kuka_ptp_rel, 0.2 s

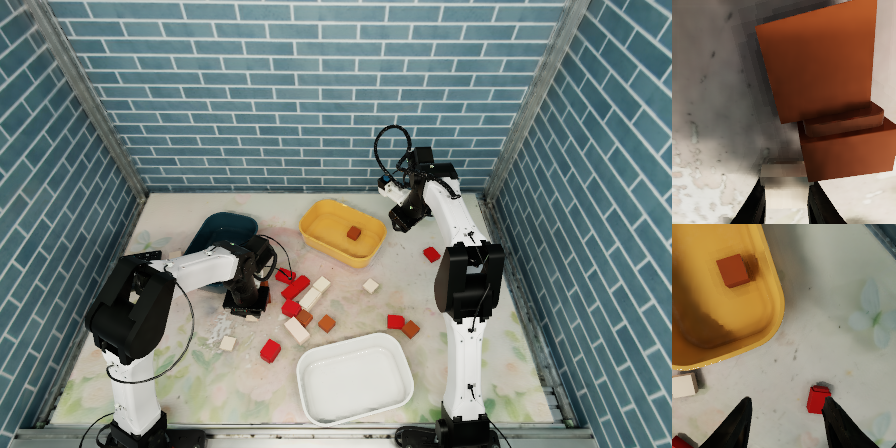R joints 5 130 126 -67 -5 -37, 510 -247 141, 30 13 -95, 65 -75 11, 51. L joints -27 113 72 -50 1 -23, 303 147 17, -2 0 -100, -8 -100 0, 30. Camera -133 -62 901, 64 -1 -77, 0 -100 1

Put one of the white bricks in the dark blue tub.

R: PTP_REL {A1 -3.72, A2 2.63, A3 3.42, A4 -3.96, A5 0.60, A6 -0.42}
R: GRIP(54.1)
L: PTP_REL {A1 0.79, A2 -3.27, A3 3.94, A4 -8.43, A5 -0.09, A6 1.88}
L: GRIP(15.3)
